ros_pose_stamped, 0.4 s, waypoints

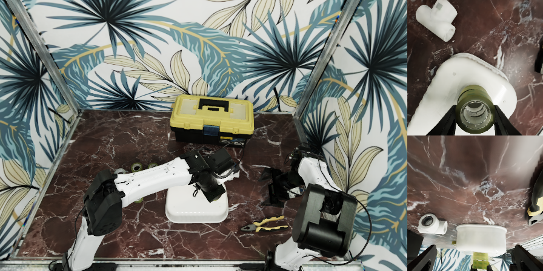R 259 -300 86, 8 50 -86, -100 4 -7, 89. L 249 -119 106, 14 -27 -95, -86 -51 2, 45. Camera -115 -58 883, 62 -2 -78, 0 -100 3
right_pose: {position: {x: 0.2593, y: -0.3002, z: 0.0860}, orientation: {x: -0.676, y: 0.688, z: 0.158, w: 0.210}}
right_gripper: {position: 0.0892}
left_pose: {position: {x: 0.2493, y: -0.1187, z: 0.1063}, orientation: {x: 0.859, y: -0.489, z: 0.130, w: 0.083}}
left_gripper: {position: 0.0451}

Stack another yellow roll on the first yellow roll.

right_pose: {position: {x: 0.2593, y: -0.3002, z: 0.0860}, orientation: {x: -0.676, y: 0.688, z: 0.159, w: 0.210}}
right_gripper: {position: 0.0900}
left_pose: {position: {x: 0.2527, y: -0.1209, z: 0.1091}, orientation: {x: 0.859, y: -0.485, z: 0.140, w: 0.084}}
left_gripper: {position: 0.0345}
